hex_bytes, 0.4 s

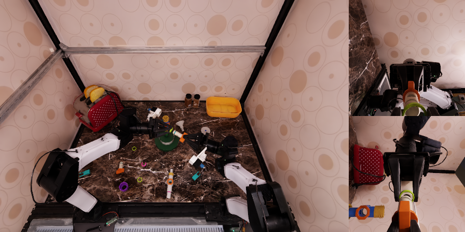R 56 614 385, -95 -12 27, 9 -99 -12, 9. L -22 600 424, 100 8 1, 9 -99 -13, 24. Camera 878, 1 77 64, 100 -1 0

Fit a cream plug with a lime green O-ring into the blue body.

7FE7F5801804800809FFF7E37FB82C8087EE7FCC7C
